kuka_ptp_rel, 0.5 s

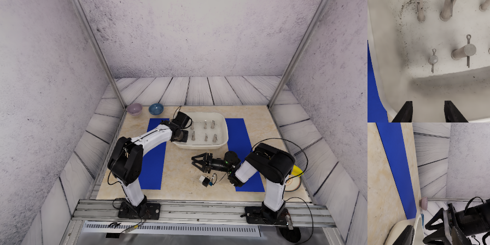R joints 43 109 24 84 -38 -89, 215 38 127, 17 99 -3, 2 3 100, 39. L joints -30 99 73 -38 -10 -18, 374 119 113, 47 -7 -88, -17 -98 -1, 34. Camera -157 50 862, 65 6 -76, 4 -100 -4

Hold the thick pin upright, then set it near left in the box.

R: GRIP(39.6)
L: PTP_REL {A1 4.40, A2 -10.50, A3 -7.54, A4 -2.41, A5 0.48, A6 1.49}
L: GRIP(39.8)
